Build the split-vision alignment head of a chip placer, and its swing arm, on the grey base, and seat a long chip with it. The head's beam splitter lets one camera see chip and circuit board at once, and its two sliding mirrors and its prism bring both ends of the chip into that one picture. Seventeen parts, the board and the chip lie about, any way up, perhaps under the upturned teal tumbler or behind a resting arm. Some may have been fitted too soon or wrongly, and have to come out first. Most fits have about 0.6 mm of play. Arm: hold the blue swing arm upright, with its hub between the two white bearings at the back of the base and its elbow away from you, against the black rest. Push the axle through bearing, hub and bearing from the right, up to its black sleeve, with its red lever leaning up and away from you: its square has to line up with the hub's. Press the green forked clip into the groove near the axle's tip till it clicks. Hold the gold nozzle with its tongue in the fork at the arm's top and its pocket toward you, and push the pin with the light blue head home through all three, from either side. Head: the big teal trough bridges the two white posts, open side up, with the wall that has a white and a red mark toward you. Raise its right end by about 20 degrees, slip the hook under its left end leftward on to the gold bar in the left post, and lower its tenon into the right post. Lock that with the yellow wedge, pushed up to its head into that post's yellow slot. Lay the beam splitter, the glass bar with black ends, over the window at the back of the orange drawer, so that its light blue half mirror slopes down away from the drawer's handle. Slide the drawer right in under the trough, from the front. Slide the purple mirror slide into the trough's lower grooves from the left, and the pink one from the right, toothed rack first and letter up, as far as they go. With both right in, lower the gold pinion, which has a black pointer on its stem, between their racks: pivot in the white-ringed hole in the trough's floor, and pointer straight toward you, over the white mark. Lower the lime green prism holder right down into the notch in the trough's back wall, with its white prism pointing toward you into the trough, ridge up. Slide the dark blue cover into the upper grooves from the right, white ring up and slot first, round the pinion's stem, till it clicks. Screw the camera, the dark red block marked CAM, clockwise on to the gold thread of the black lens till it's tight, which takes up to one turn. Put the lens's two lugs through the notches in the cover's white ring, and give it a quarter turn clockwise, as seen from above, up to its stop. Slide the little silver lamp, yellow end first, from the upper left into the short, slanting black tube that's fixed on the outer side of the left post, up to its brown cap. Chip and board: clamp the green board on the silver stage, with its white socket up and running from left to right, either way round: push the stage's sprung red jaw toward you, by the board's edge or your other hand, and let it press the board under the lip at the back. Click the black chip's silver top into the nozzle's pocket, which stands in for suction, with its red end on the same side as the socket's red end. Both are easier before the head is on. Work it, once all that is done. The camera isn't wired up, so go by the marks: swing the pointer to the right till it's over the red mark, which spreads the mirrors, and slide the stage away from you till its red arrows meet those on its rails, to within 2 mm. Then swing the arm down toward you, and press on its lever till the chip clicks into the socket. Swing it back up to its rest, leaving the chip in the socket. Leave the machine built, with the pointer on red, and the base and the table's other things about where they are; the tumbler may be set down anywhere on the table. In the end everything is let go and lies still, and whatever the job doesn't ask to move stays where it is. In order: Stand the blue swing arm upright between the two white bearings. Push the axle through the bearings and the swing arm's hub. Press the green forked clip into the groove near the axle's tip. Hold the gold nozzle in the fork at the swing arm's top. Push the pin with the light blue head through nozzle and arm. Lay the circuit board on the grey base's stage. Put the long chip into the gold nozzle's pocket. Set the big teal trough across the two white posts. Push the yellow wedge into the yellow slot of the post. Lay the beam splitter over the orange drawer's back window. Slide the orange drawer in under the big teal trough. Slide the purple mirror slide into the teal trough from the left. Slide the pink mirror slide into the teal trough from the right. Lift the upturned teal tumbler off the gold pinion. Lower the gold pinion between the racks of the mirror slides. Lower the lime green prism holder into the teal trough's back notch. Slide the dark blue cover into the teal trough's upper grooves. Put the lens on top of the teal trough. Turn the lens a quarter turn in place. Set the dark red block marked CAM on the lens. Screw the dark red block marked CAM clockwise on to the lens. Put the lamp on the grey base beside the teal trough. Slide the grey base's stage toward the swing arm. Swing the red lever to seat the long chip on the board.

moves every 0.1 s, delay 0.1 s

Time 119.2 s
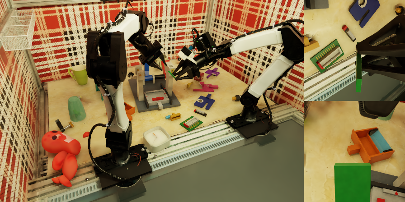C535 R526613454414541469459482589023 L514600450562578514575437521022

L516511502
L518511505503501498500
L517509508504500498500
L515507509504500499500
L513504509505500499500
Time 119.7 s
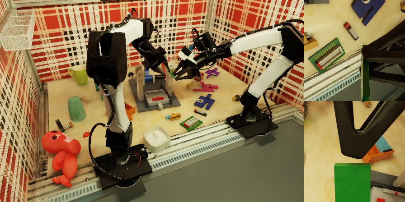C535 R526613454414541469459482589023 L518606449562578512575438523022

L510503508504500499500
L509504507503500499500
L509504507503500499500
L510505506503500499500
L510506506
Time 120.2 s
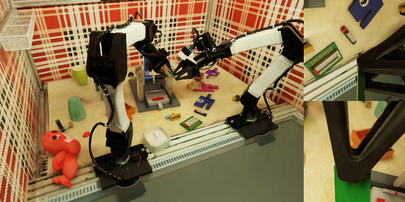C535 R526613454414541469459482589023 L521608451562578513574437522022

L509504506
L507501506
L506500505
L505500504
L505500503
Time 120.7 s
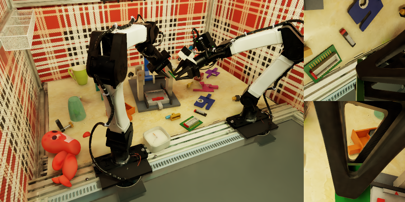C535 R526613454414541469459482589023 L522609451562577514574437522022

L504499503
L504499503
L503500503
L502500502
hold
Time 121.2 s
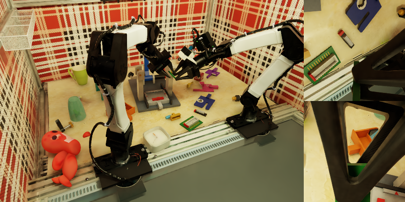C535 R526613454414541469459482589023 L523609452562577515574436521022

hold
L500500500500500500478
L500500500500500500478
L500500500500500500492
hold
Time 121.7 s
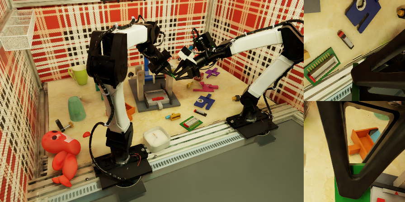C535 R526613454414541469459482589023 L523609452562577515574436521005

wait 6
R500500500500500500514
R500500500500500500512
R500500500500500500510
hold
hold
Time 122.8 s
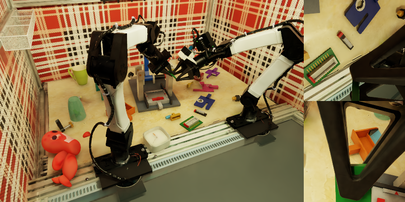C535 R526613454414541469459482590034 L523609452562577516574436520005

hold
R507497503
R514494505
R525488509
R534480509
R529488513504499504500 L491500512500499503496
R519500516506501506500 L483501524501498507496
R512515518508502506500 L476499535503497510496
